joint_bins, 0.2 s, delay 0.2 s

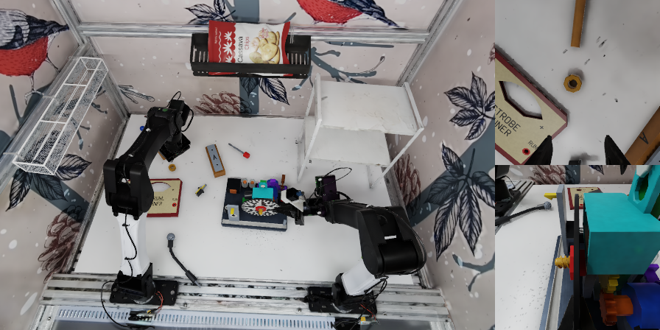R joints 10 94 35 2 -66 -55, 261 -102 85, 5 94 -34, 100 -5 0, 3. L joints -8 125 115 -73 -12 -56, 448 272 113, 12 20 -97, 75 -66 -4, 45. Camera -108 -19 932, 54 2 -84, 4 -100 0

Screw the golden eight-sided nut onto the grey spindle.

128 128 128 128 128 128 0 136 137 138 125 138 115 121
